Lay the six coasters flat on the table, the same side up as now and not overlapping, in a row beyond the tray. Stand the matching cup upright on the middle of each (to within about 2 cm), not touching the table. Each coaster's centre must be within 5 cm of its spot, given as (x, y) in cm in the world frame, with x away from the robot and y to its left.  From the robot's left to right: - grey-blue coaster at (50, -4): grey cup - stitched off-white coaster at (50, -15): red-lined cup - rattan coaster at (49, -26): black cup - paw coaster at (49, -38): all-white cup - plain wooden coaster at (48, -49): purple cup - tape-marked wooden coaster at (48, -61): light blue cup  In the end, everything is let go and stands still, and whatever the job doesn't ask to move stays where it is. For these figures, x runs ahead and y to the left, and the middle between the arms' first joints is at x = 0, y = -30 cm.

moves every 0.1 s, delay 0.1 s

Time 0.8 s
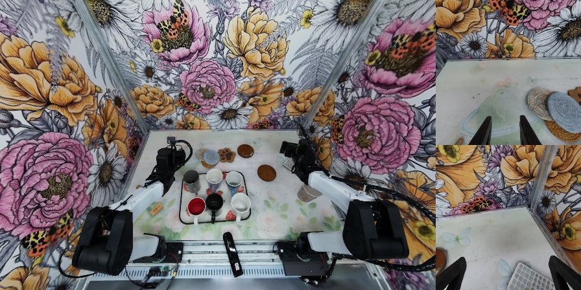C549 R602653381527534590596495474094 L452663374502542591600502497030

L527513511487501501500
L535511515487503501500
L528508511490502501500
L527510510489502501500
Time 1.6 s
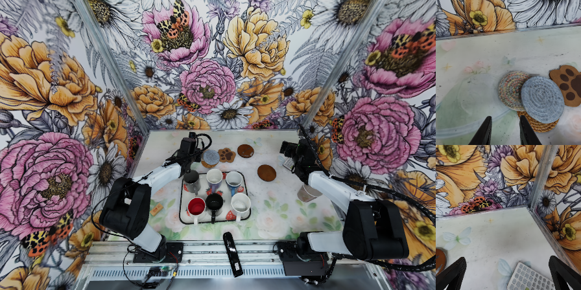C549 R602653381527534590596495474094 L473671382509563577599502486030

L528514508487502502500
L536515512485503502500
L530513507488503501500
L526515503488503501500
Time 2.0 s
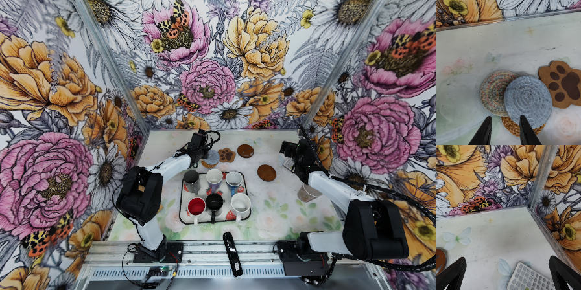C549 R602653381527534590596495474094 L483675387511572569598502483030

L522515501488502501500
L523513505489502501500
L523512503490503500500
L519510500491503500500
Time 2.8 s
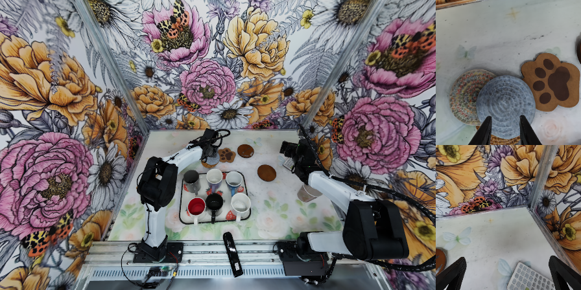C549 R602653381527534590596495474094 L491682389512581557598500478030

L505508499
L506508500
L506507500
L505506500
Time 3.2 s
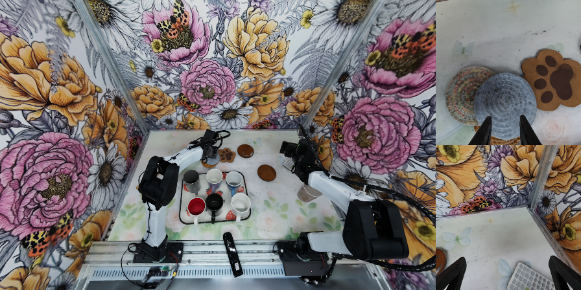C549 R602653381527534590596495474094 L491684389512582556598500479030

L505504500
L505503500
L505504499
L505504499
L504503499
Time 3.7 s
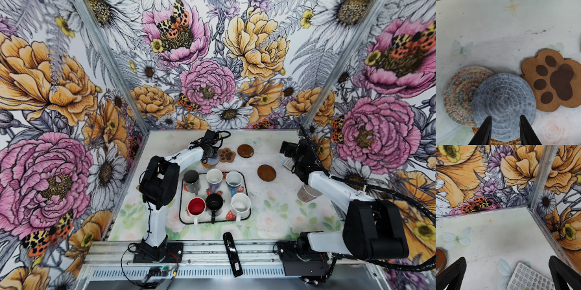C549 R602653381527534590596495474094 L492685389512582556598500479030

L502502500
hold
hold
hold
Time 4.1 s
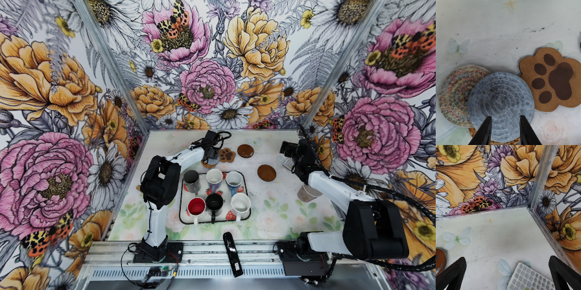C549 R602653381527534590596495474094 L493686388512582556598500479030

hold
L501508504
L502518507
L502528506
L501533504
L499527501
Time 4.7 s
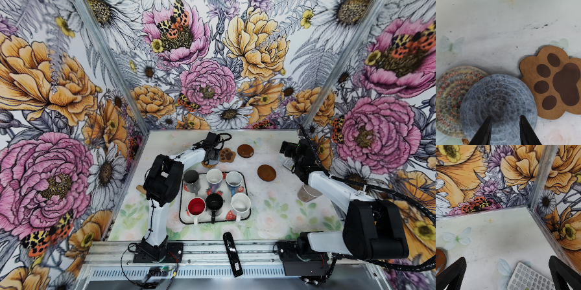C549 R602653381527534590596495474094 L493693390512582556598500479030

L499522500
L499516500
L499514500
L497518498
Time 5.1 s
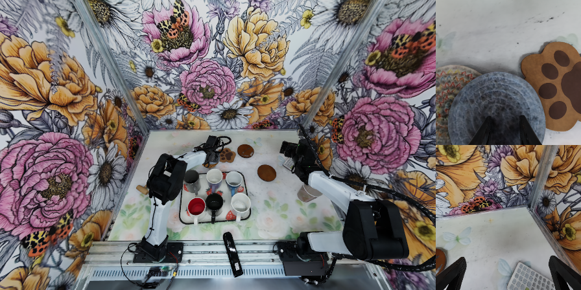C549 R602653381527534590596495474094 L494697391513581558598499478030

L497521497
L497522498497500502500
L497523499496500502500
L501524508495500503500
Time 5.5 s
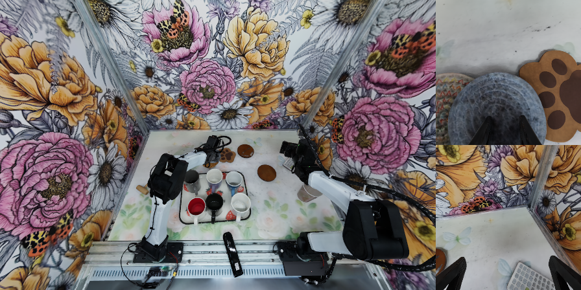C549 R602653381527534590596495474094 L495697394515578561598498478030

L503525516493500504500
L505527521492500504500
L503529519491500505500
L501529518490501505500
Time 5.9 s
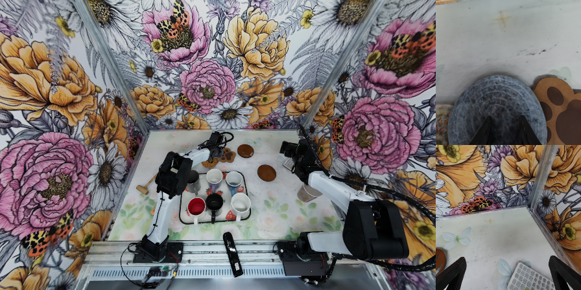C549 R602653381527534590596495474094 L501697405516576563598497478030

L498530518490501505500
L489530518489501505500
L479530517489501506500
L466528513489501506500
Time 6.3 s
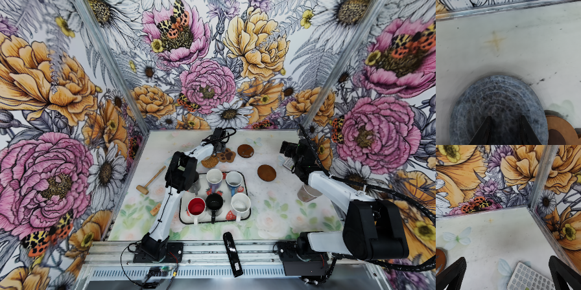C549 R602653381527534590596495474094 L504699416517576563598496478030

L458528509489501506500
L452527504489501507500
L450527502490501507500
L451523500491501506500
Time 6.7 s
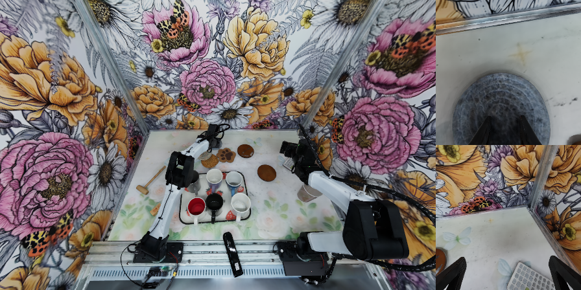C549 R602653381527534590596495474094 L493700423515577562598497479030

L452523500492502505500
L452523499492502504500
L452522498492502504500
L452522493492502504500
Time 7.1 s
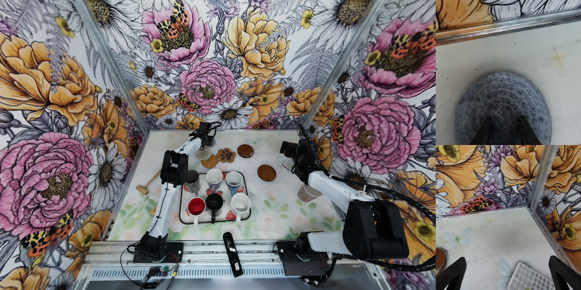C549 R602653381527534590596495474094 L481700427515577562598498479030

L453522487492502504500
L455522477492502504500
L455522467490501504500
L456522459489501504500
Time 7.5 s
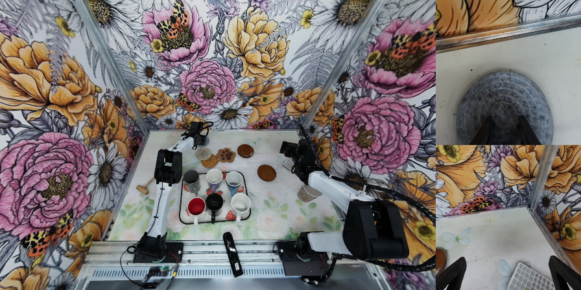C549 R602653381527534590596495474094 L470700426516576563598498478030

L458521456489500504500
L462521452490500504500
L465520451490501504500
L467520450490501503500
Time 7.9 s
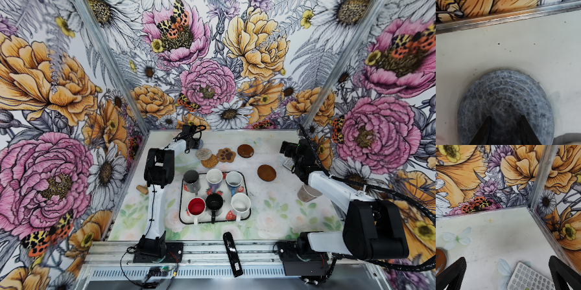C549 R602653381527534590596495474094 L461700418515576563598499479030

L467519450490501503500
L467519450490501503500
L468518449490501503500
L469518449490501503500
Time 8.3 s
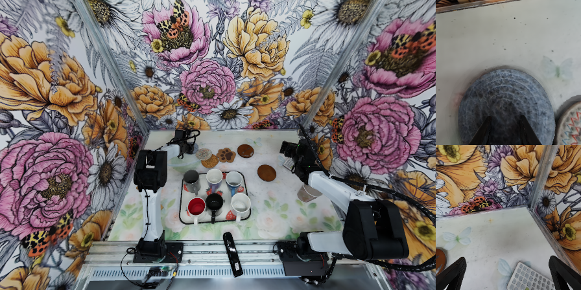C549 R602653381527534590596495474094 L453700408514576563598499479030

L469517448490501502500
L471516450490501502500
L474515453491501502500
L481515462491501502500
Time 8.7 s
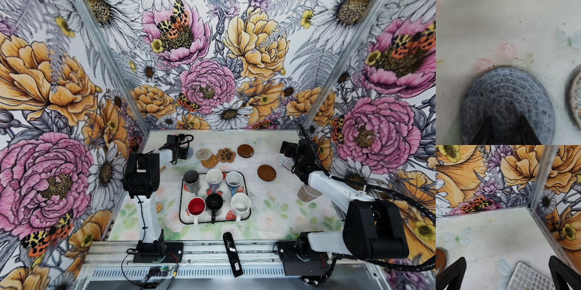C549 R602653381527534590596495474094 L445700398514577562598499479030

L488509470491501502500
L493503477491501502500
L494497478491501502500
L494492479492501502500
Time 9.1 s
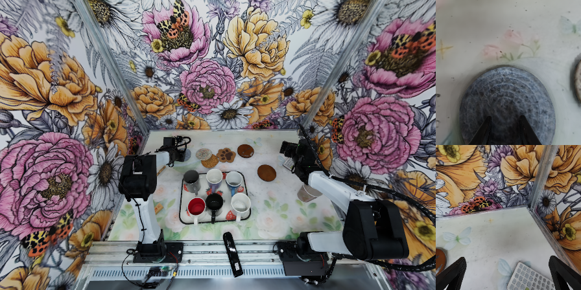C549 R602653381527534590596495474094 L443700395514578561598499479030

L494486483494501502500
L494481487496501502500
L494481491497501501500
L494481495
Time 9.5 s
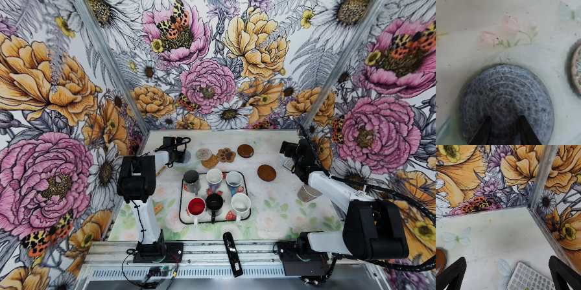C549 R602653381527534590596495474094 L443700391514582555598498478030

L494482498
L494482500
L494481500503500501500
L495483502503500501500
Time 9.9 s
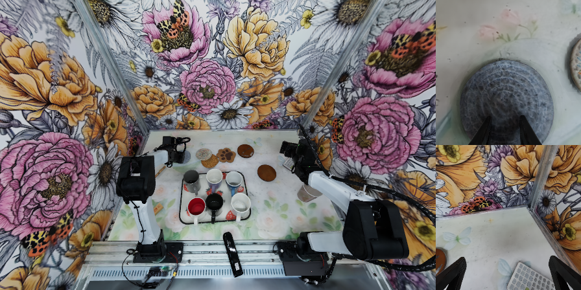C549 R602653381527534590596495474094 L442699390514583554598498479030

L498487502503500501500
L500495501
hold
L500503499
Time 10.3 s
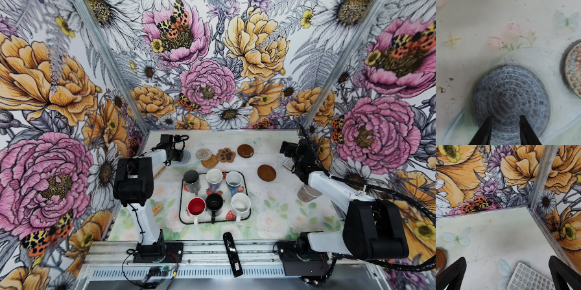C549 R602653381527534590596495474094 L442695391513582556598499478030

L500503499
L500503500
L500503499
L500502500
L500502500
L500502499
L500502500
L500502500
L500502499
L500502500
L500502499
L500502500
L500502500
L500502499
L500502500
R488506507496495500500 L500488499
R475512514492490499500 L500474498
R475511514492490499500 L500472498
R470508517493488499500 L495463489501498500500
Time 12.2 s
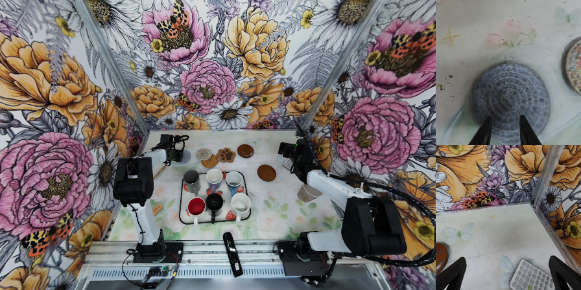C549 R598658383521541589598493480094 L442693390513583554598499479030

R469505518493487499500 L491460479502495500500
R467506521493486499500 L488463471500494500500
R464509521491484499500 L484470463499492500500
R464511520490484498500 L482478460497490499500
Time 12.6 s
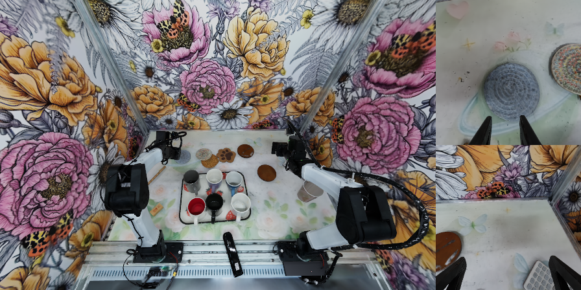C549 R589661388511548587599492492094 L439681384510580559598501482030

R465510519490484498500 L483484458496490499500
R463511518490484498500 L483482459496490499500
R463512517490484499500 L484480459497490499500
R464513517490484499500 L484480460497490499500
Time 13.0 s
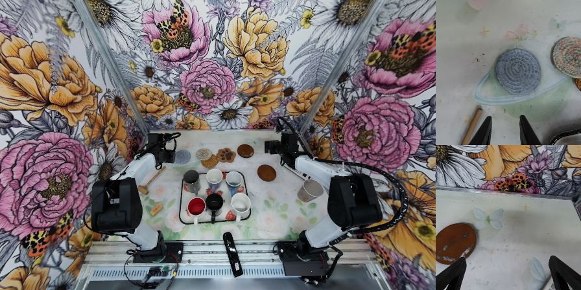C549 R579666394499557582599491507094 L435674373506581559599501490030

R463513517489484499500 L484481458496490499500
R463514516489484499500 L484482457496490499500
R463513515489484499500 L485485457495490498500
R463515514488483498500 L485486456495490498500
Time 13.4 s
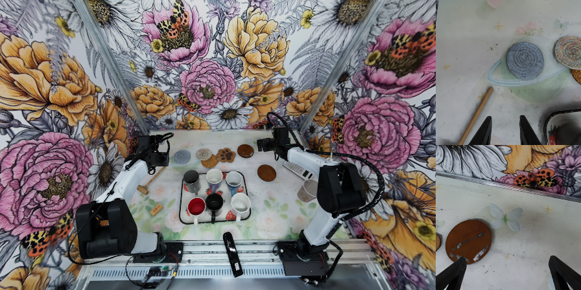C549 R569671400488565575597492522094 L430666362500580560600501498030

R462517514488483498500 L485486456495490498500
R464516512488484498500 L486488457495491498500
R462519511487483499500 L491495469495494499500
R462520510486482499500 L496502480494496499500
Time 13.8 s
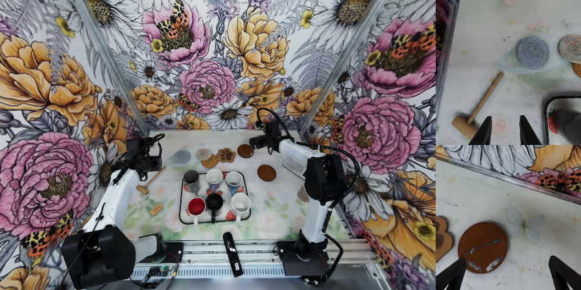C549 R559675407479572566593494537094 L425658352496579561600501507030

R465519509487483499500 L500508489494498498500
R469521504488485499500 L500509492495498498500
R474521499489487499500 L500507494496498498500
R478519498490489499500 L500506495496498498500
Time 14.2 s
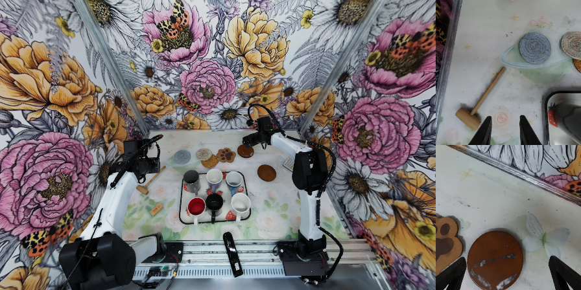C549 R550681412471578556587497549094 L425659350496581559600500507030

R482515498492491499500 L500506496497499499500
R484512498493492499500 L499504497
R488508496495494500500 L499503499
R490508496496495500500 L499502499
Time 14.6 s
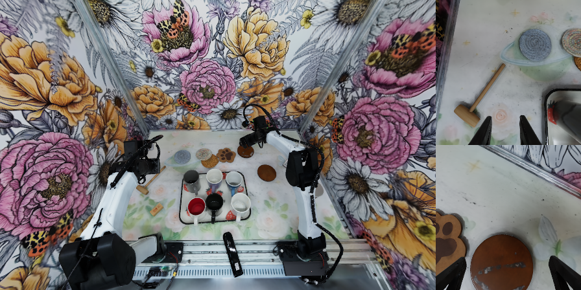C549 R547684413469581550584499554094 L425660349496582557600500508030

R493510494497496500500
R493512496497497500500
R493513496498497500500
R494515496498497500500
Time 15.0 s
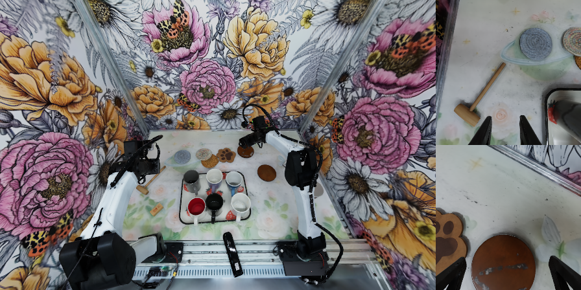C549 R546686413469581549584499555094 L425660349496583556600500508030

R494514496498497500500
R494512496498497500500
R494510497498497501500
R494510497498497501500
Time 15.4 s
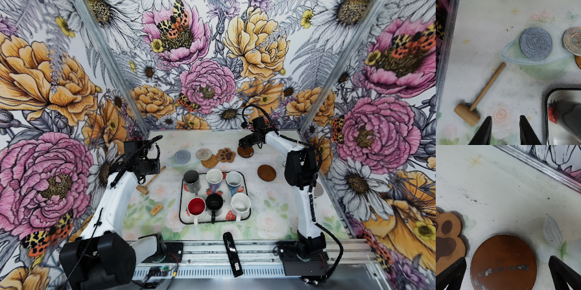C549 R546686412469581549584499555094 L425660349496583556600499508030

R494510496498497500500
R495510496498497500500
R495508497
R496506497
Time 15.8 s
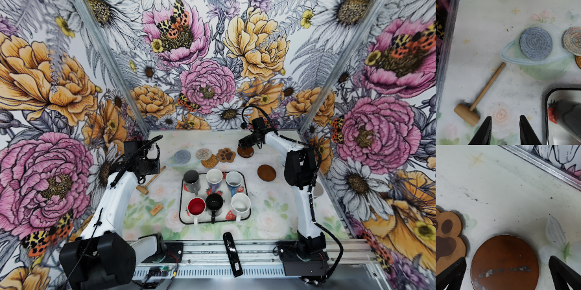C549 R545688412468582547583500556094 L425660349496583556600499508030

R498503498
hold
hold
hold
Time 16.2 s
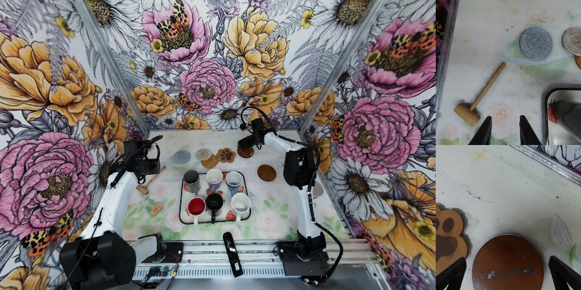C549 R545689412467582546582501557094 L425660349496583556600499508030

R495500507501501500500
R489501515502501501500
R484501523503501501500
R482498527504501502500
R485500523503502501500
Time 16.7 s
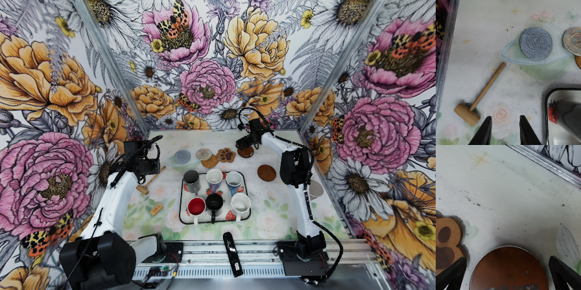C549 R540692417465581548581500559094 L425660349496583556600499508030

R489504519
R495514511498503499500
R500523505495503498500
R503522501495504498500
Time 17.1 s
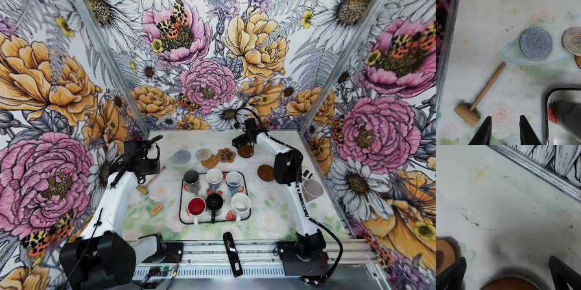C549 R536697421465580548580500560094 L425660349496583556600499508030

R505516500497504499500
R504508502499504499500
R504507502500504499500
R505510501499504499500
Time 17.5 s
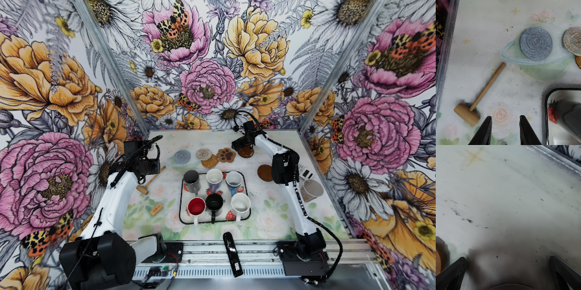C549 R536702421465582546580501560094 L425660349496583556600499508030

R505513500499504499500
R508510494498503499500
R511509489497503499500
R517508484495503497500
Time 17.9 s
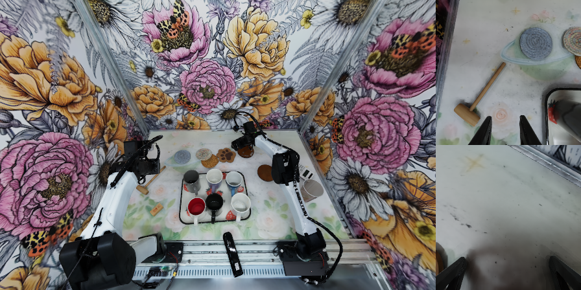C549 R536702422463579550581500559094 L425660349496583556600499508030

R521507481494502496500
R527507480492500494500
R531507479491498493500
R536507481490497492500
